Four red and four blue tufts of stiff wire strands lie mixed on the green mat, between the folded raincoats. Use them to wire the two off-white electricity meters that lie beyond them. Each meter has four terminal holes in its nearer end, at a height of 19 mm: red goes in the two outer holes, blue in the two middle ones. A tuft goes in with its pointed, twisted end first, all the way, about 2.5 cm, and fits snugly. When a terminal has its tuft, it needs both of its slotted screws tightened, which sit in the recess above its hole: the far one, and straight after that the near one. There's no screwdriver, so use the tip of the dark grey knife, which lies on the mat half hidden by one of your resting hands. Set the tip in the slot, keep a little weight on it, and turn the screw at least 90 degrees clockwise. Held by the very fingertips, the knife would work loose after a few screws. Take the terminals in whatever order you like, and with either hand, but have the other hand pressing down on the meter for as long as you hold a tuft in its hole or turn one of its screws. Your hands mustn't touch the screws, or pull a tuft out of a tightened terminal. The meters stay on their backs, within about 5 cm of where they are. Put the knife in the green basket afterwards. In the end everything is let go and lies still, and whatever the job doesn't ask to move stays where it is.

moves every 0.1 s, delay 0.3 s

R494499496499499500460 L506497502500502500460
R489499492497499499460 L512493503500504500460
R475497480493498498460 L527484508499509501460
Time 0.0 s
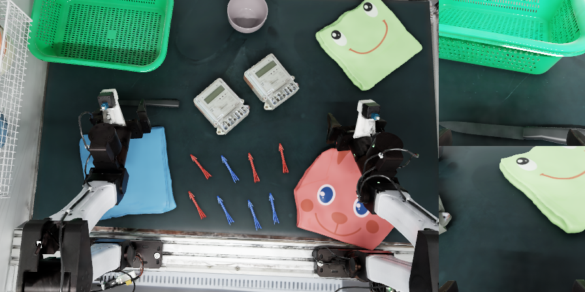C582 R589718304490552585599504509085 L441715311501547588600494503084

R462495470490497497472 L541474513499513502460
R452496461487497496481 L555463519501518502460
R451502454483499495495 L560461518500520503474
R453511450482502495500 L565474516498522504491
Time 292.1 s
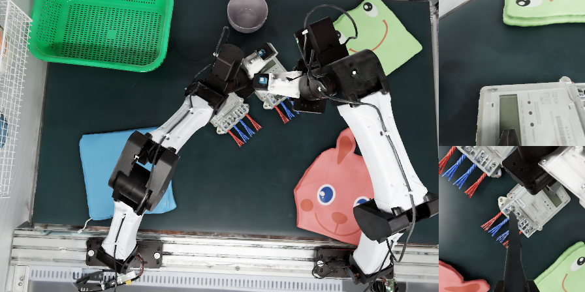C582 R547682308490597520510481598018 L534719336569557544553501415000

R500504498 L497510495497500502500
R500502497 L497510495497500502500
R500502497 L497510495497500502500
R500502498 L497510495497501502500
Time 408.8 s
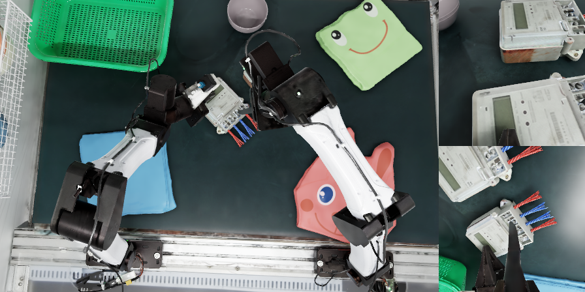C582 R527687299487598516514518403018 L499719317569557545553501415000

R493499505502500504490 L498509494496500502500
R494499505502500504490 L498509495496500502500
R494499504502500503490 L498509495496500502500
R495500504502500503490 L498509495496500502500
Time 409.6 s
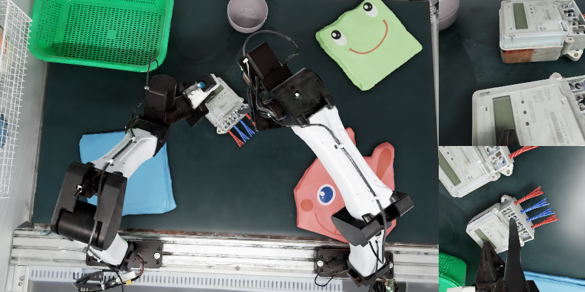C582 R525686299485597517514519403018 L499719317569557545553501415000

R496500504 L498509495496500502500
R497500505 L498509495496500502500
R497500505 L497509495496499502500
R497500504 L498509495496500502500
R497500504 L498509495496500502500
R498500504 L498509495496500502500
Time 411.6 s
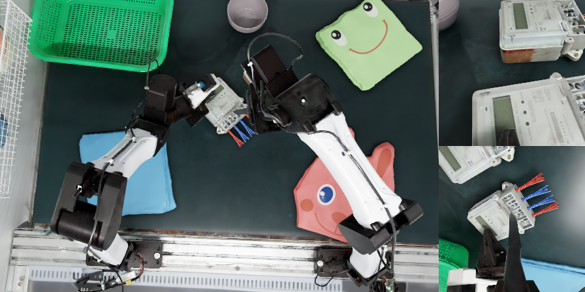C582 R521683297476595517515521403018 L499719317569557545553501415000

R525483502512473488490 L498509494496500502500
R526486503515457483490 L498509494496500502500
R526489504518444480490 L498509495496500502500
R527489506520436478490 L498509495496499502500
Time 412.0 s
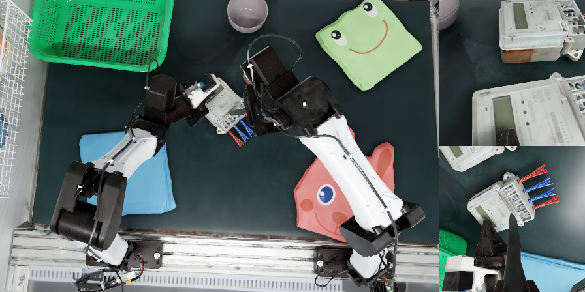C582 R521681297474595518531526409018 L499719317569557545553501415000

R526490507521432477490 L498509495496500502500
R525490507522429476490 L498509495496500502500
R524490507522427476490 L497509495496499502500
R523490507522426476490 L498509495496500502500
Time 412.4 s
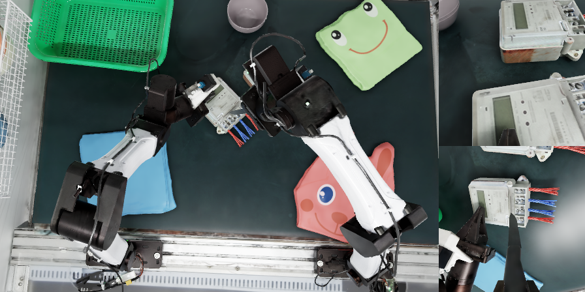C582 R522681297475595518580531449018 L499719317569557545553501415000

R523491507522426476490 L498509495496500502500
R521492507522426476490 L498509495496500502500
R520493507521428476490 L498509495496500502500
R520494507520430477490 L498509495496500502500
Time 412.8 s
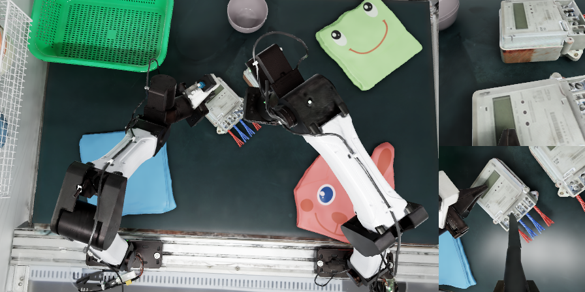C582 R523681298476596517595520522018 L499719317569557545553501415000

R519494506517445480490 L498509495496500502500
R519496506513458483490 L498509495496500502500
R518499507509475487490 L498509495496500502500
R516502509505487490490 L498509494496500502500
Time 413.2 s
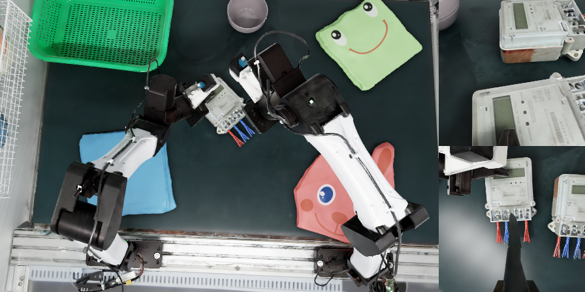C582 R523680298477596519563500577018 L499719317569557545553501415000

R515505510503495492490 L498509494496500502500
R515507511502499492490 L498509494496500502500
R515508510501501493490 L498509495496500502500
R515506510501502493490 L498509495496499502500
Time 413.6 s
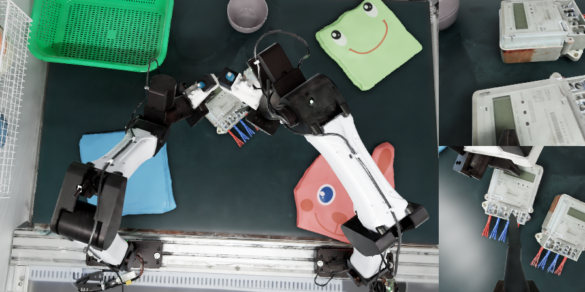C582 R523681299478596519548494587018 L499719317569557545553501415000

R515503509502502494490 L498509495496500502500
R516501509502503494490 L498509495496500502500
R517500508502503494490 L497509495496500502500
R516500508502503494490 L498509495496500502500
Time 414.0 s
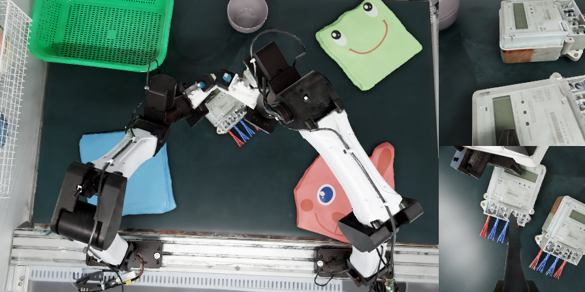C582 R523683300479596518547494588018 L499719317569557545553501415000

R517500508502503494490 L498509495496500502500
R517500507502503494490 L498509494496500502500
R515501505501503495490 L498509494496500502500
R511501503501502496490 L498509494496500502500
R505500501 L498509495496500502500
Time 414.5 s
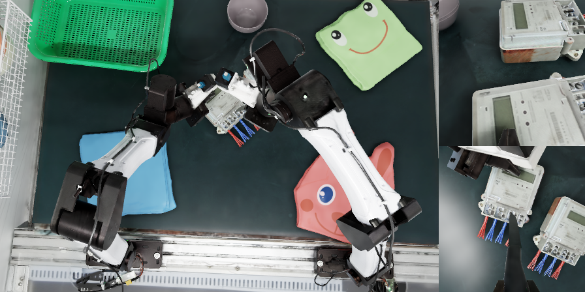C582 R524683301481596519548493587018 L499719317569557545553501415000

L498509495496500502500
L498509495496500502500
L498509495496500502500
L498509494496500502500
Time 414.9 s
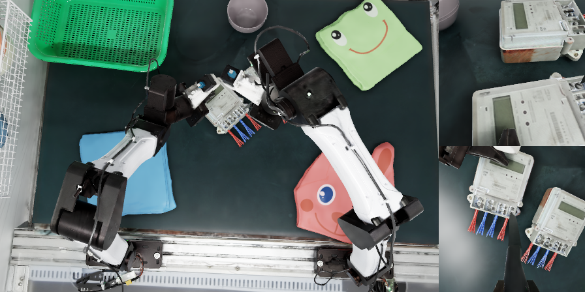C582 R527683302485597520549490586018 L499719317569557545553501415000

L498509495496500502500
L498509495496500502500
R499503500499500500490 L498509495496500502500
R499507501498500500490 L498509494496500502500
R499507501 L498509495496500502500
R498506500 L498509495496500502500
R499503500 L498509495496500502500
R499503500 L498509495496500502500
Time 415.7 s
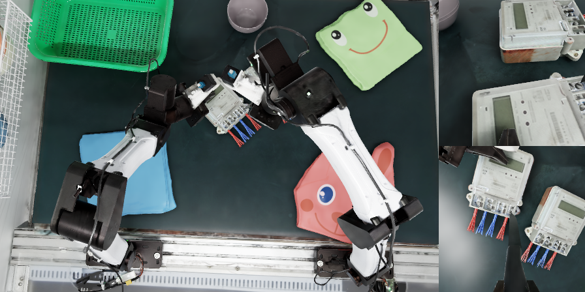C582 R527684302486597519549490587018 L499719317569557545553501415000

R499503500 L498509494496500502500
R499503500 L498509494496500502500
R499503500 L498509494496500502500
R498503500 L498509495496500502500
R499502500 L498509495496500502500
R499502500 L498509495496500502500
R499502500 L498509494496500502500
L498509494496500502500
L498509495496500502500
R500503501498511502490 L498509495496500502500
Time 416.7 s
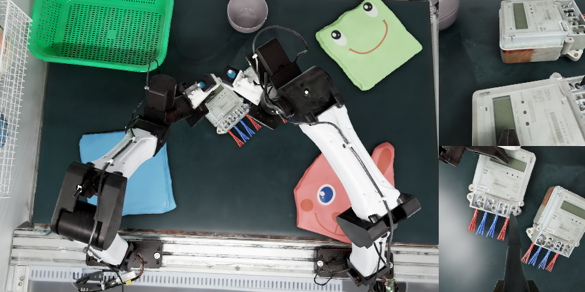C582 R527685302485597519549491587018 L499719317569557545553501415000

R500505502495523504490 L498509495496500502500
R501505502491545509490 L498509494496500502500
R502505502488563512490 L498509495496500502500
R503506501486576515490 L498509494496500502500
R504506500485582516490 L498509495496500502500
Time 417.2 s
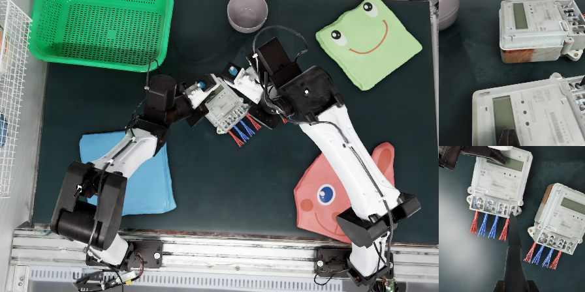C582 R527685302485597518562495578018 L499719317569557545553501415000

R504506499485585516490 L498509495496500502500
R503506498484587516490 L498509495496500502500
R503506497484587516490 L498509495496500502500
R502506496484587515490 L498509494496500502500
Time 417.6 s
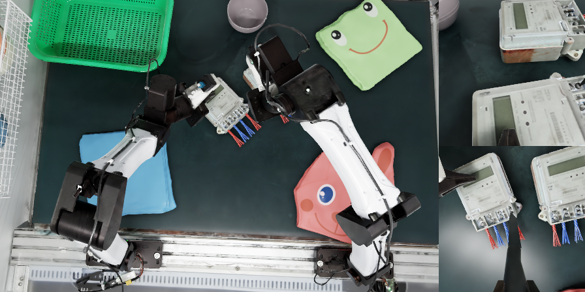C582 R528685302484597517599515507018 L499719317569557545553501415000

R502506495484587515490 L498509494496500502500
R502506494485587515490 L498509494496500502500
R502505494487574512490 L498509495496500502500
R502505494489562509490 L498509495496500502500
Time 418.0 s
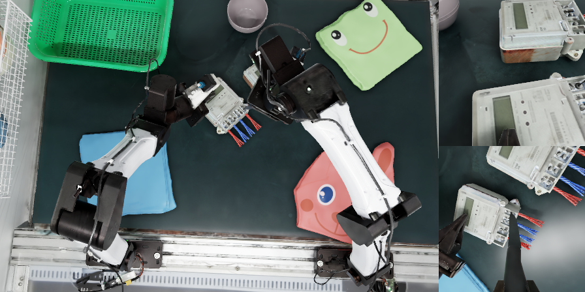C582 R528685302483597516569523431018 L499719317569557545553501415000

R502505495492541505490 L498509495496500502500
R502503495495525502490 L498509494496500502500
R502503495497513500490 L498509494496500502500
R502503495498507499490 L498509495496500502500
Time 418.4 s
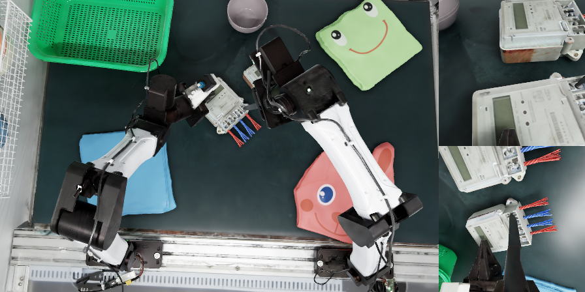C582 R528686301482597517522521405018 L499719317569557545553501415000

R502503495499504499490 L498509495496499502500
R502503495499503498490 L498509495496500502500
R502502495 L498509495496500502500
R502502496 L497509495496499502500
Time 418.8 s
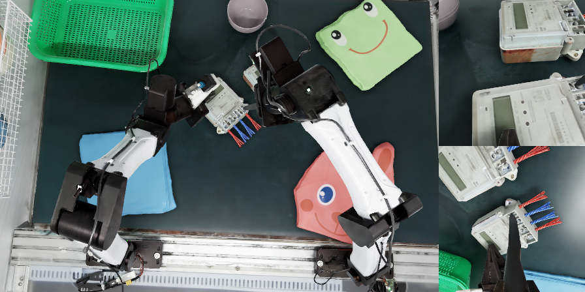C582 R528686301482597517512519403018 L499719317569557545553501415000

R502502496 L498509495496500502500
R502502497 L498509495496500502500
R502502497 L498509495496500502500
R502502497 L498509495496500502500
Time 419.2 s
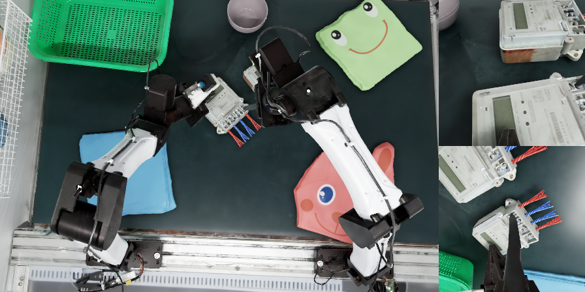C582 R528686301483597518510520402018 L499719317569557545553501415000

R503502497 L498509495496499502500
R503502498 L498509495496499502500
R503502498 L498509495496500502500
R503502498 L497509495496499502500
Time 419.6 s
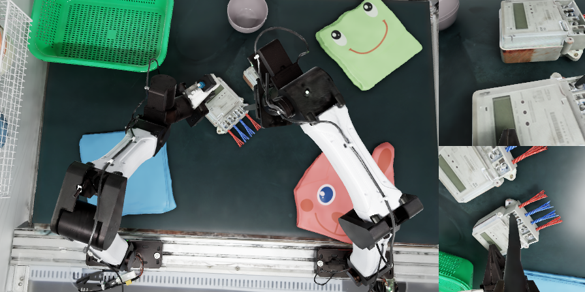C582 R528686301483597518510520403018 L499719317569557545553501415000

R503502498 L497509495496499502500
R504484495502500501490 L498509495496500502500
R506467493506500504490 L497509495496499502500
R506467493506500504490 L497509495496499502500
R506468493506500504490 L497509495496500502500
R504472496506500504490 L497509495496499502500
R500476503507500505490 L498509495496500502500
R497478507509493504490 L498509495496500502500
R497477509511487503490 L498509495496500502500
R497477509514469499490 L498509495496500502500
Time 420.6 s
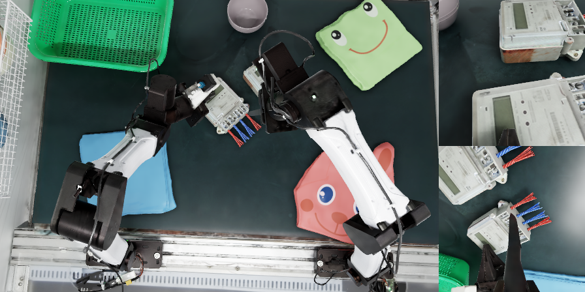C582 R530684297485598515511517402018 L499719317569556544553501415000

R497478510517453495490 L498509495496500502500
R498478510520437491490 L498509495496499502500
R498478511521427489490 L498509495496500502500
R498479511522421488490 L498509495496500502500
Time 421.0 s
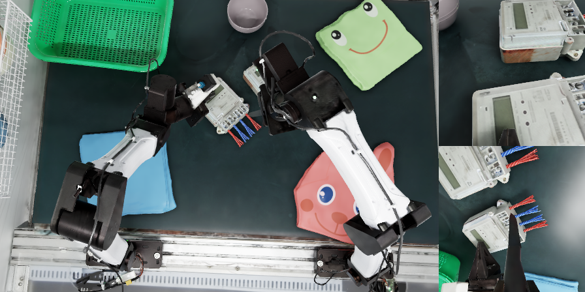C582 R531683297485598515540520410018 L499719317569556544553501415000

R497479512523418487490 L497509495496499502500
R496479512523416487490 L498509495496500502500
R495480512523415487490 L498509495496500502500
R494480512523414486490 L498509495496500502500
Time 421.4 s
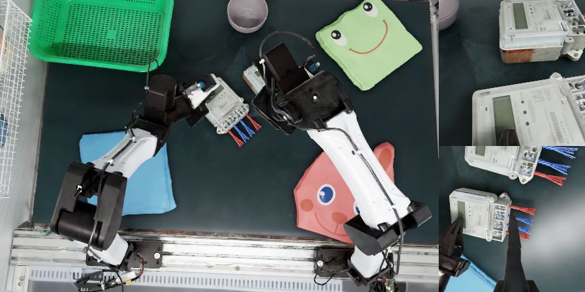C582 R531683297485598515591519464018 L499719317569556544553501415000

R492481512523414486490 L498509495496500502500
R492482512523414487490 L498509495496500502500
R491485511522414486490 L498509495496499502500
R490487509521418487490 L498509495496500502500
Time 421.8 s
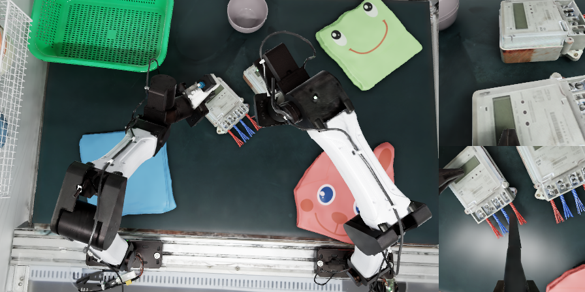C582 R531682297487598515593507535018 L499719317569556544553501415000

R489488509520421488490 L498509495496500502500
R488488508517438492490 L497509495496499502500
R489488508514452495490 L498509495496499502500
R489491510510470499490 L498509495496500502500
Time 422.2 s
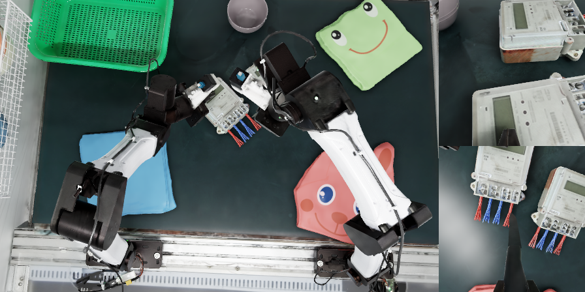C582 R531682297488598517533488594018 L499719317569556544553501415000

R488495512508482502490 L497509495496500502500
R488497514506491503490 L497509495496499502500
R487499515505495504490 L498509495496500502500
R487501515504497504490 L498509495496500502500
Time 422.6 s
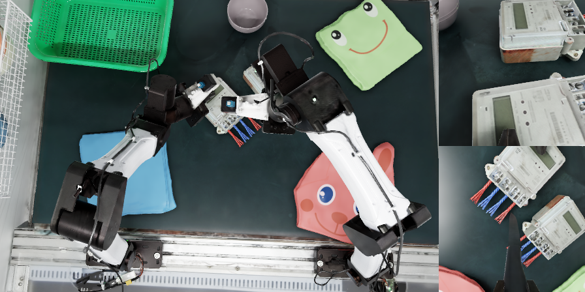C582 R530682297488598517503483599018 L499719317569556544553501415000

R487500515504498504490 L498509495496500502500
R487496514505498505490 L498509495496500502500
R488494514505498505490 L498509495496499502500
R488493512505498505490 L498509495496499502500
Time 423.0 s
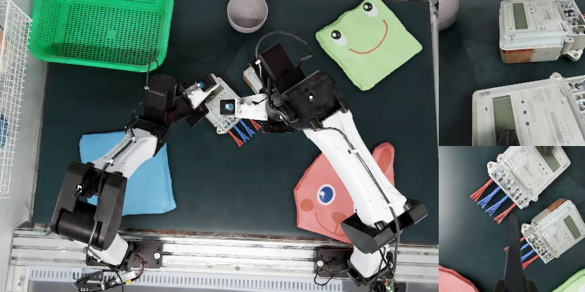C582 R530685298489598516500484599018 L499719317569556544553501415000

R488493512505498506490 L498509495496500502500
R489494511505499505490 L497509495496500502500
R489494511505499505490 L497509495496499502500
R490494510505499505490 L498509495496500502500
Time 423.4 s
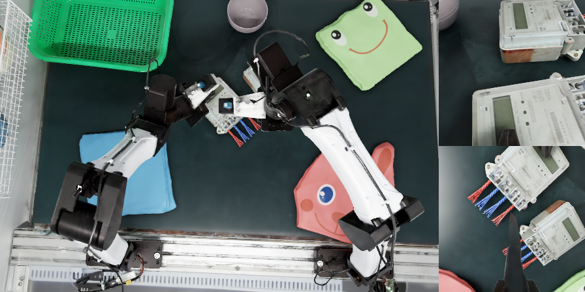C582 R529685299489598516500484599018 L499719317569556544553501415000

R490494509504499505490 L498509495496500502500
R492495507503499504490 L498509495496500502500
R494496504502499503490 L498509494496500502500
R496499502 L498509495496500502500
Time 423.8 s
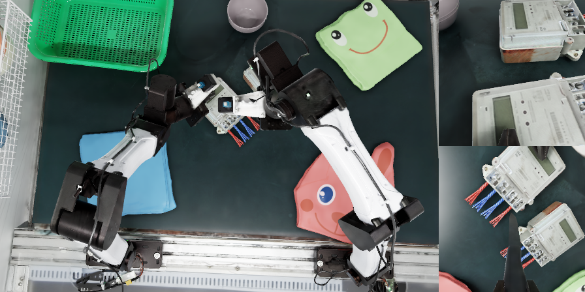C582 R528684300488597519500481598018 L499719317569556544553501415000

L498509495496499502500
L498509495496500502500
L498509495496499502500
L497509495496499502500
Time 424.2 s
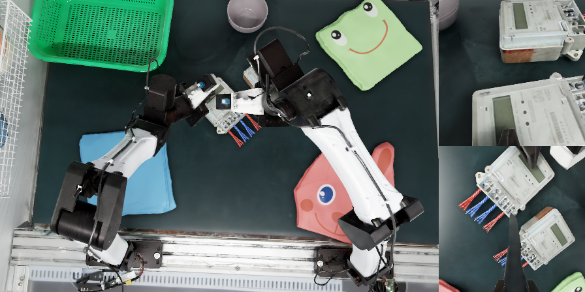C582 R527683301485597521499479598018 L499719317569556544553501415000

L498509495496500502500
R501500499499505501490 L497509495496499502500
R501500499498511502490 L497509495496500502500
R500504500497510502490 L498509495496500502500
R500507501497508501490 L498509495496500502500
R500507501498505500490 L498509495496500502500
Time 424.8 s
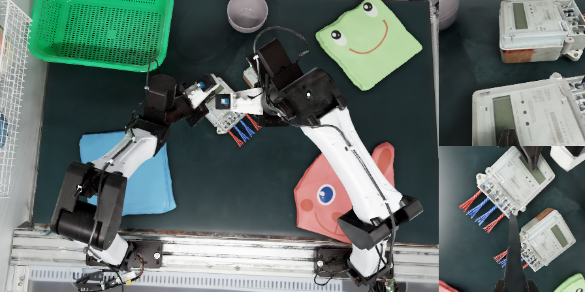C582 R527683301485597520501480598018 L499719317570556544553501415000

R500506501498504500490 L498509495496499502500
R500503501499503500490 L498509495496499502500
R501503501499503500490 L498509495496499502500
R501503500 L497509495496499502500
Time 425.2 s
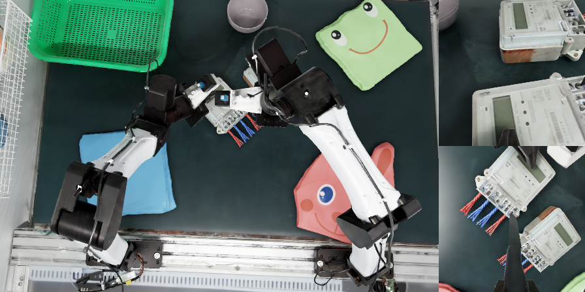C582 R526684302485597519506481598018 L499719317570556544553501415000

R501503500 L497509495496499502500
R501503500 L497509495496499502500
R501503500 L497509495496499502500
R501503500 L497509495496499502500
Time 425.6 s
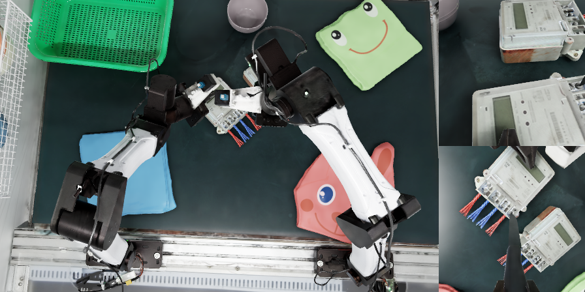C582 R526684302485597519507482598018 L499719317570556544553501415000

R501503500 L497509495496499502500
R501503500 L497509495496499502500
R501503500 L497509495496499502500
R501503500 L497509495496499502500
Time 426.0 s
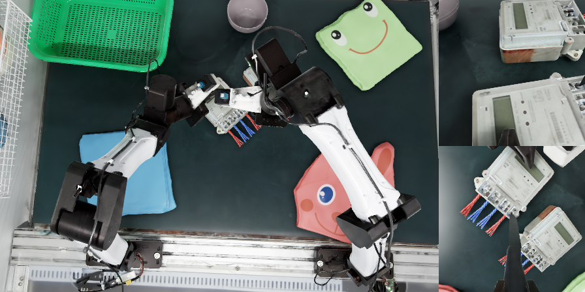C582 R526684302485597519509482598018 L499719317570556544553501415000

R502502500501491497490 L497509495496499502500
R503502499503483496490 L497509495496499502500
R503502499504476494490 L497509495496499502500
R504502499504473493490 L497509495496500502500
R504501500501488496490 L497509495496499502500
R505501501499504500490 L498509495496500502500
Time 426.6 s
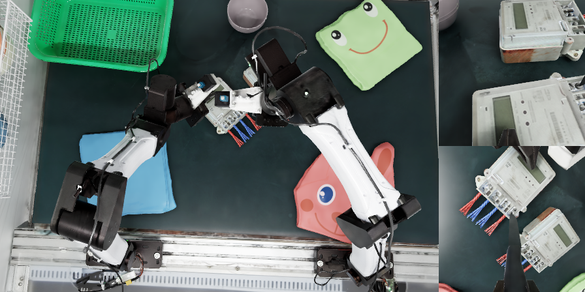C582 R526684301484597520495479598018 L499719317570556544553501415000

R505501501498508500490 L498509495496500502500
R504501500498507500490 L498509495496500502500
R503501500499504500490 L498509495496500502500
R503501500 L498509495496500502500
